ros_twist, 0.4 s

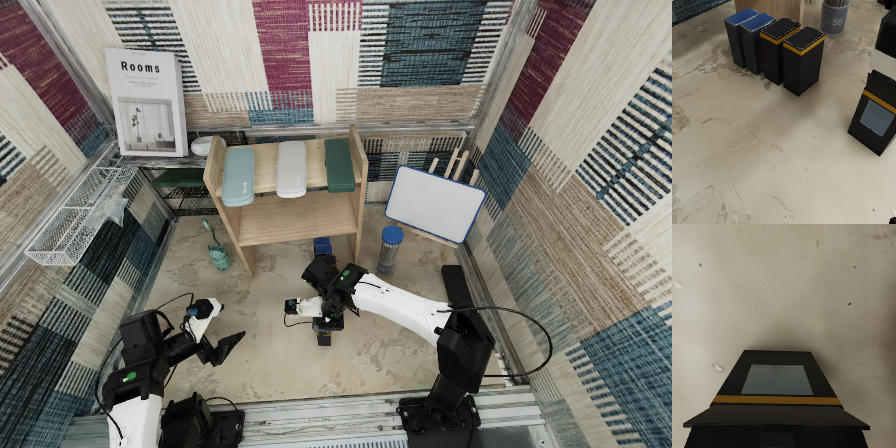R 216 -8 125, 2 29 -96, 100 -3 1, 23. L 195 218 211, 61 -67 -43, -75 -67 -1, 92. Camera -83 -31 900, 64 -4 -77, -6 -100 0

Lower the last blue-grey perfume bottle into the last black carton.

right_twist: {linear: {x: -0.005, y: -0.005, z: -0.029}, angular: {x: -0.01, y: 0.01, z: 0.00}}
right_gripper: {position: 0.017}
left_twist: {linear: {x: 0.000, y: 0.000, z: 0.000}, angular: {x: 0.00, y: 0.00, z: 0.00}}
left_gripper: {position: 0.092}
